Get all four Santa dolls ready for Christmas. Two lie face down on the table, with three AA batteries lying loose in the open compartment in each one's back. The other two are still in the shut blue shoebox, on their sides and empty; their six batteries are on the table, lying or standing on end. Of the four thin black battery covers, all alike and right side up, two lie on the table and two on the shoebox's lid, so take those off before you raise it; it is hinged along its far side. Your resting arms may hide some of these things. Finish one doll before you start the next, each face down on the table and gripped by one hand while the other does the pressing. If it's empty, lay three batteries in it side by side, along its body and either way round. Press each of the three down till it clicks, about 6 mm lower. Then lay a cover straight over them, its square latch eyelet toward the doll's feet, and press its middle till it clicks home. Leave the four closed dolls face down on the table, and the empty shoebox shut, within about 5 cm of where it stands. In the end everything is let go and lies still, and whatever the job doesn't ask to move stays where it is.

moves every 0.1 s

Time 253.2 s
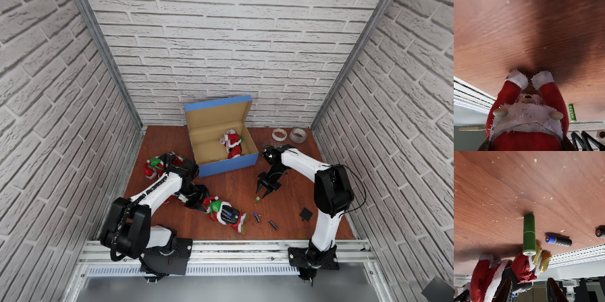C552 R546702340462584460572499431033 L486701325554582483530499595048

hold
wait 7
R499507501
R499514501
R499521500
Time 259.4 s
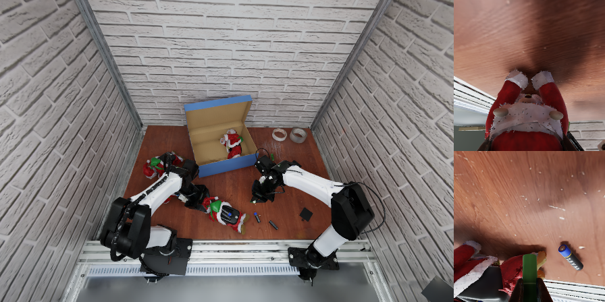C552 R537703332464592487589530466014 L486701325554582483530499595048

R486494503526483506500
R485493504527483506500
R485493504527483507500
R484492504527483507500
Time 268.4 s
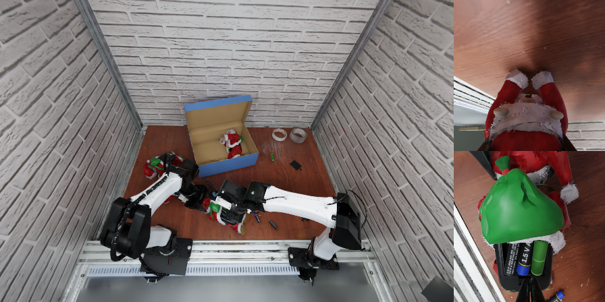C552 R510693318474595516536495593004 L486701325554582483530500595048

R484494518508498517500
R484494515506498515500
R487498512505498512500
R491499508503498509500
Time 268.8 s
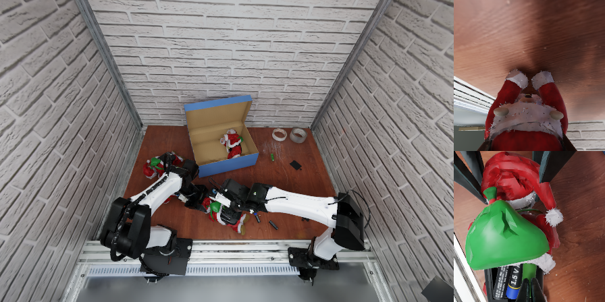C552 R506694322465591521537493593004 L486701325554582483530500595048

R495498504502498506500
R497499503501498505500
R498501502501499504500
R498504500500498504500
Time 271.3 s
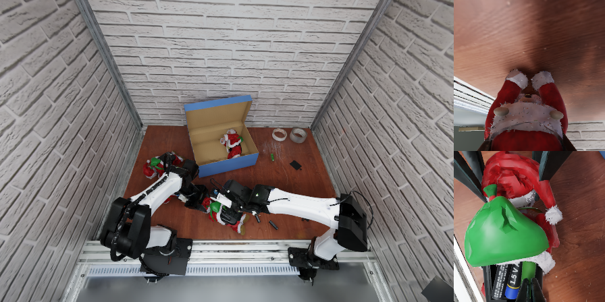C552 R507694322463590522537493593004 L486702325554582483530500595047

R498490499501499503500
R498493499
R499497499
hold
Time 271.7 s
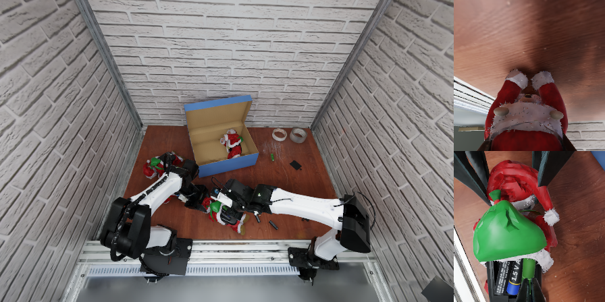C552 R507692321461589522537493593004 L486702325554582483530500595047

hold
R495501495
R492503490500499501500
R491506490
R492509495
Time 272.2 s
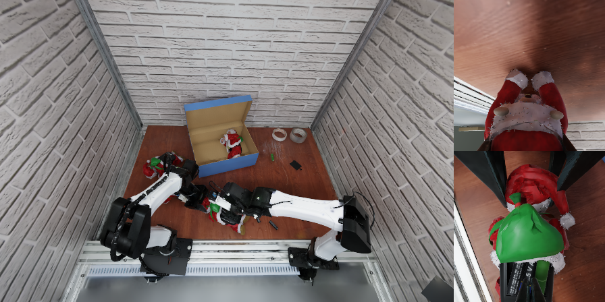C552 R505692318459589520534494594004 L486701325554582483530500595047

R496509500
R499510502
R500513502
R501516502
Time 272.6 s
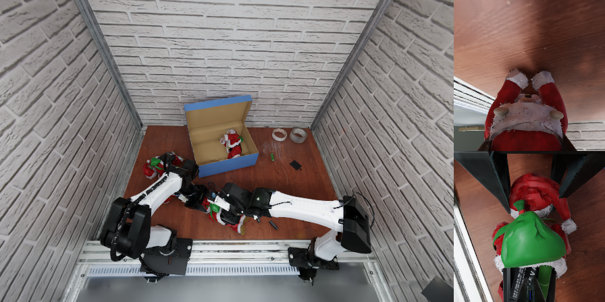C552 R503691318457588521534494594004 L486701325554582483530500595047

R501518502499502498500
R502520502499502497500
R505524502499502496500
R507526503498503494500
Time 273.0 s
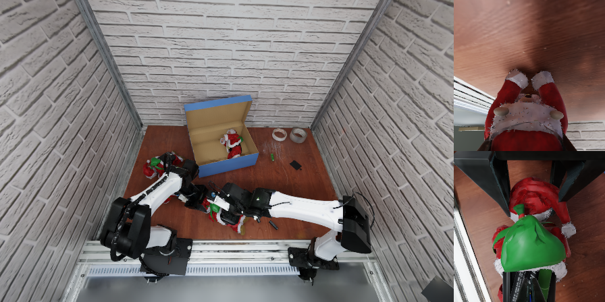C552 R503691318457587521534494594004 L486701325554582483530500595047

R507528498497502494500
R505526494497501495500
R503524492497501495500
R501522490497500496500
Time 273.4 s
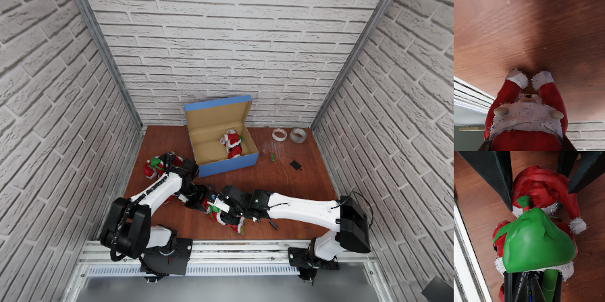C552 R503694317458588520533494594004 L486701325554582483530500595047

R500520491497501496500
R501519493497501497500
R502519494497502496500
R502519495498502496500
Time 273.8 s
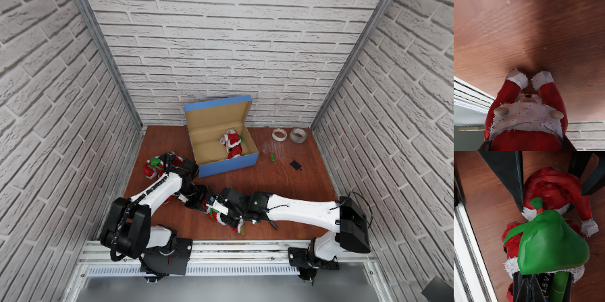C552 R502694314457588519532495595004 L486701325554582483530500595047

R504518499499503496500
R505517503499504496500
R505510507500504497500
R505504508501504498500
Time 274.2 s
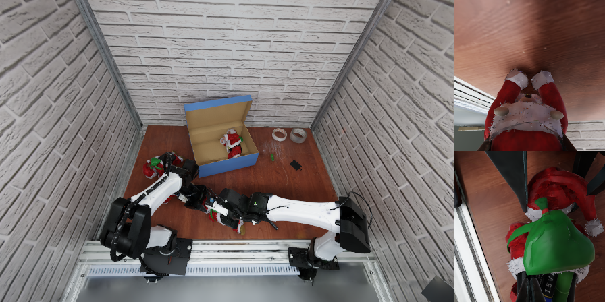C552 R502694314457588519532496594004 L486701325554582483530500595047

R506500504501504498500
R506497501501503498500
R506494500501503498500
R505491500501503498500
R504493500501503499500
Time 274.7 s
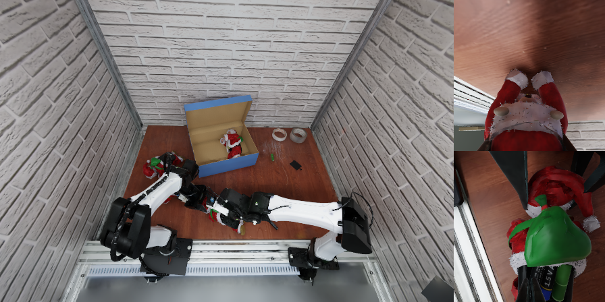C552 R503692313458589519533496594004 L486701325554582483530500595047

R504497502501503498500
R505501503501503498500
R504502503501503498500
R503502504501503499500
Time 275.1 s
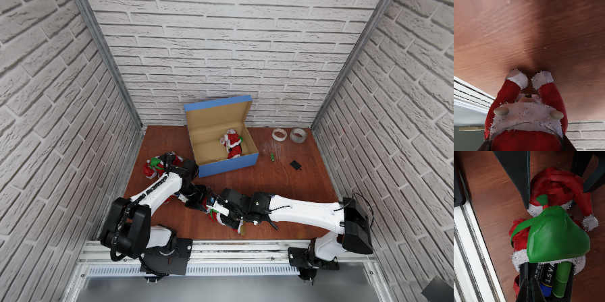C552 R503692313458589519533496594004 L486701325554582483530500595047

R503502504501503499500
R503502503501502499500
R503502502
R502502502
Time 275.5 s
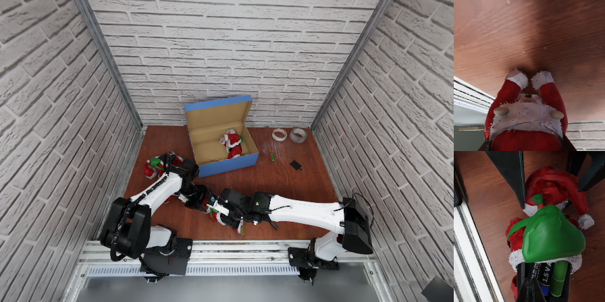C552 R503692313459589520535495594004 L486701325554582483530500595047

R502502501
R501502500
R501502500
R501502500
R501502500
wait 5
R503502503498501498517
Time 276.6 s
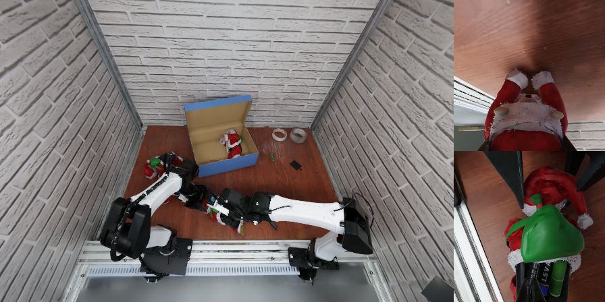C552 R503692314459589520535494594008 L486701325554582483530500595047

R505502506496503496517
R505502507494503495509
R503500509493503495500
R501502508492503495500
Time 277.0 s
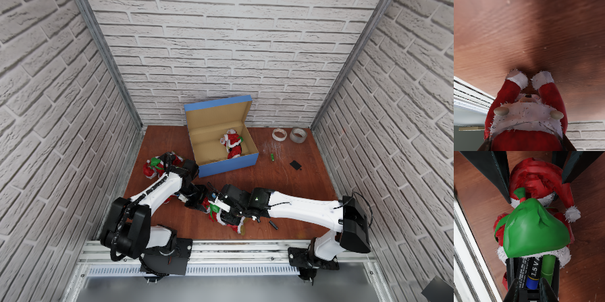C552 R506691316464591519538495592021 L486701325554582483530500595047

R502504505492502494500
R503504504491502494500
R503504504491502494500
R503503504491502494500
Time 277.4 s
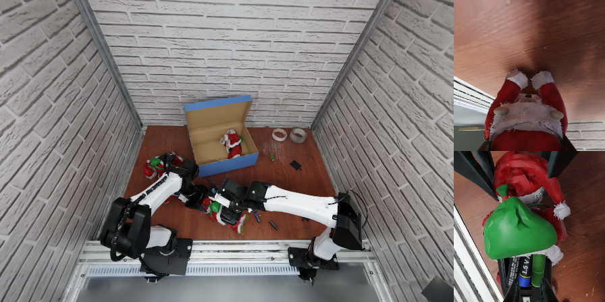C552 R507691319469594515541499591021 L486701325554582483530500595047

R503504504490502494500
R503505503491502494500
R503506503491502495500
R501508502493501496500
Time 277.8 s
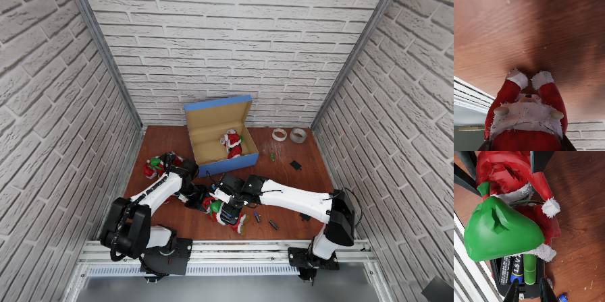C552 R508692321474596510543502590021 L486701325554582483530500595047

R499509502495500498500
R498509501496499499500
R497506500497499499500
R497506500
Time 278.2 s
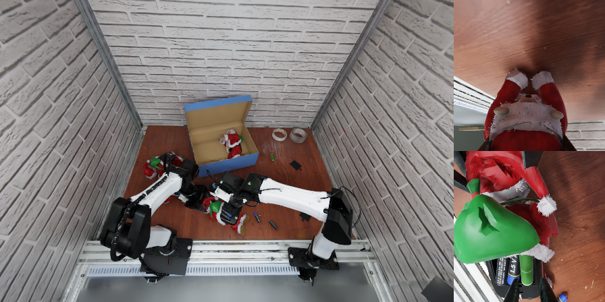C552 R509693322476597509544503590021 L486701325554582483530500595047

R496506500
R496505500
R496504500
R497503500
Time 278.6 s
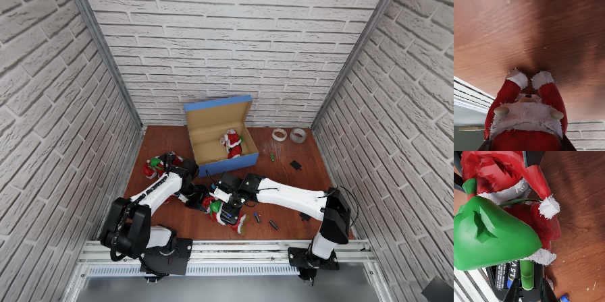C552 R508694322477597507544504590021 L486701325554582483530500595047

hold
hold
hold
hold
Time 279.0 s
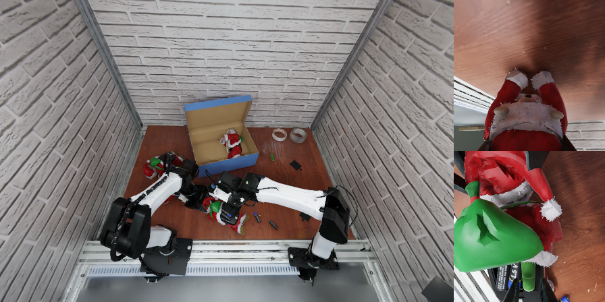C552 R508694322476597506544505590021 L486701325554582483530500595047

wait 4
R498503499
R496507498500499500500
R495510498
R494511498
R495508499
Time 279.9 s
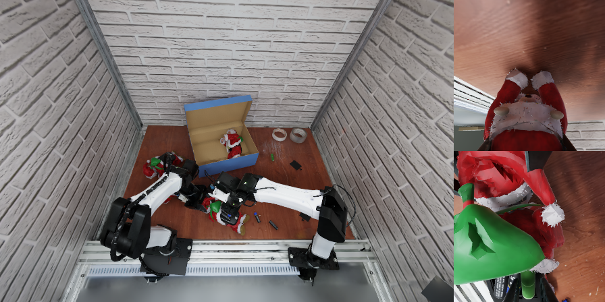C552 R507696322477597506543505590021 L486701325554582483530500595047

R497506499
R499505498
R500505498
R500505498500499500495
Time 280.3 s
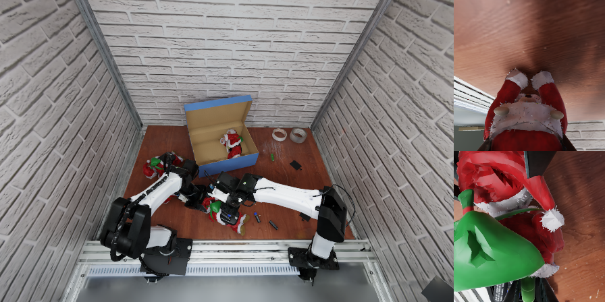C552 R506696322476597506543505590020 L486701325554582483530500595047

R501505497500499500495
R501504497500499500492
R500502498500499500493
R501500499500500500494
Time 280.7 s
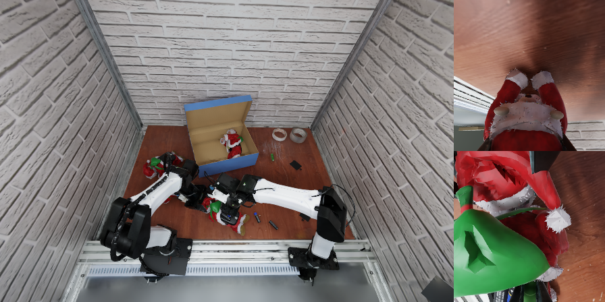C552 R506698322476597505543506590013 L486701325554582483530500595047

R501500500501500499495
R501500500501500499495
R501499500501500499495
R501499499500500499506
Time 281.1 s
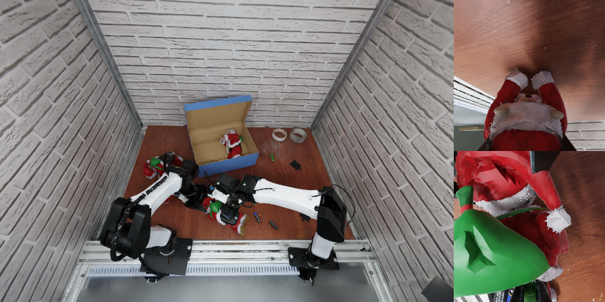C552 R506698322476597506543506590012 L486701325554582483530500595047

R501498499499500498500
R501497499498500497500
R501496499498500496500
R500496499498500496500
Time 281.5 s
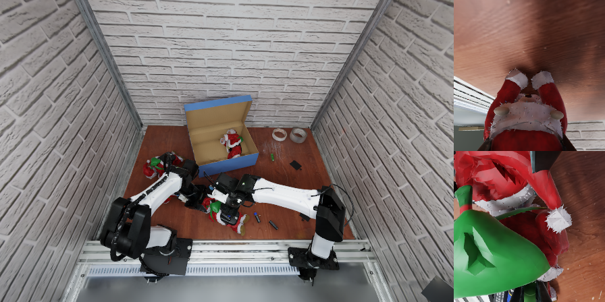C552 R506698322477597505543505590012 L486701325554582483530500595047

R500495499498500496500
R501494499498500496500
R501493499498500496500
R502493499498500497500
